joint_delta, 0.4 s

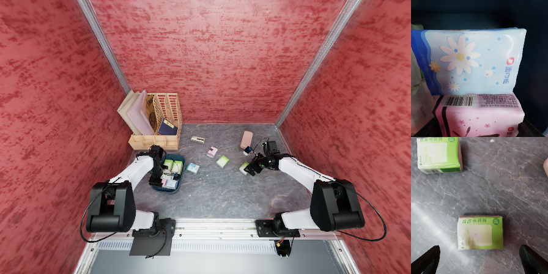R joints 5 86 49 -30 -20 -36, 317 -223 75, 33 35 -88, 71 -71 -1, 89. L joints 1 85 50 -56 0 98, 228 306 58, -2 1 -100, -99 13 2, 65. Camera -50 58 797, 63 -1 -77, 0 -100 1

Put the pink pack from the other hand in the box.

R500500500500500500501 L498511498525500492512
